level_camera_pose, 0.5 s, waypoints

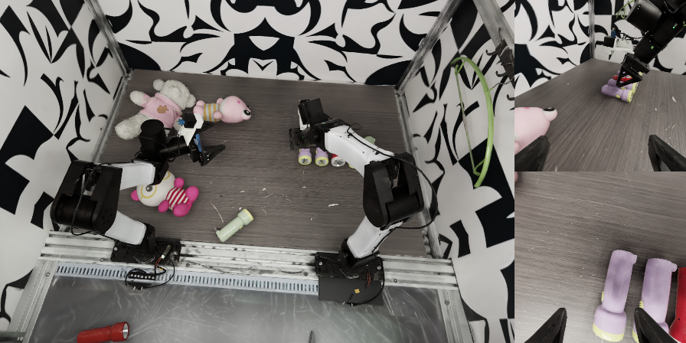R 168 821 563, -6 86 50, 99 -1 14, 59. L -111 744 518, 91 11 41, 41 -1 -91, 86. Camera 918, 2 88 47, 100 -2 0
R542705391494586550599499514059 L472686379591511541541499409086

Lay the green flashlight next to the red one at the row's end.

R515705357456588520541500591060 L472686379591511540541499409087
